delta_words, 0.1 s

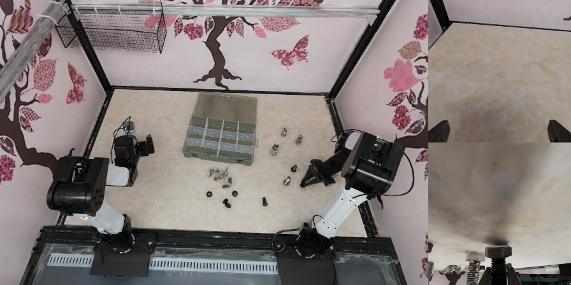R 362 861 387, -54 83 -16, 33 3 -94, 13. L -307 804 556, -8 39 92, 100 -1 9, 88. Camera 897, 0 83 55, 100 0 0

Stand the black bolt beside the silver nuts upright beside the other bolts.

R left 3 down 1 near 8 tipnear 2 tipleft 1 close 5 L right 0 tipaway 0
